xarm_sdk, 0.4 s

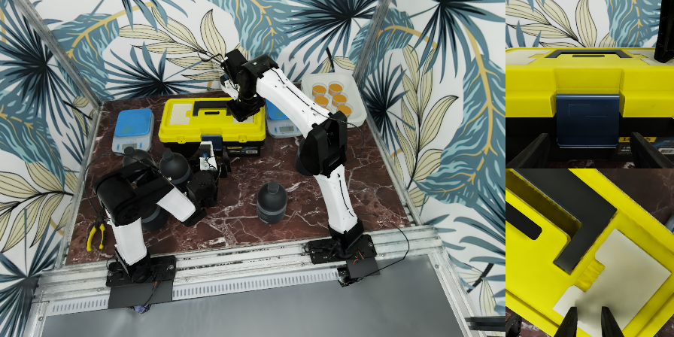R 412 -41 194, 28 17 -95, 54 -84 1, 21. L 334 68 128, 99 -10 -4, -10 -99 1, 73. Camera -181 -28 852, 51 -4 -86, -10 -99 -2
right.set_servo_cartesian([411.7, -40.8, 193.9, 179.6, -18.9, 32.5])
right.set_gripper_position(194)
left.set_servo_cartesian([334.0, 68.5, 127.9, 165.8, -87.4, 8.5])
left.set_gripper_position(691)

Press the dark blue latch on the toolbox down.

right.set_servo_cartesian([405.6, -42.5, 185.8, 179.8, -16.6, 32.9])
right.set_gripper_position(185)
left.set_servo_cartesian([329.9, 70.3, 121.9, 182.7, -86.7, -9.0])
left.set_gripper_position(694)
